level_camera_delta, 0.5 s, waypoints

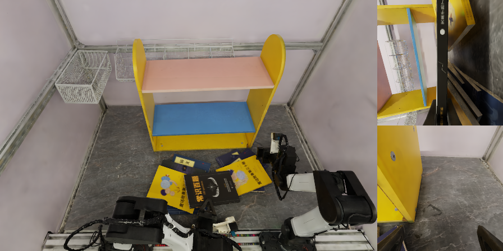R 380 786 524, 4 40 92, 100 -5 -2, 92. L 77 792 264, 21 19 96, -10 98 -18, 10. Camera 872, 0 77 64, 100 0 0

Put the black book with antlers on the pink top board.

L498376533502511506490
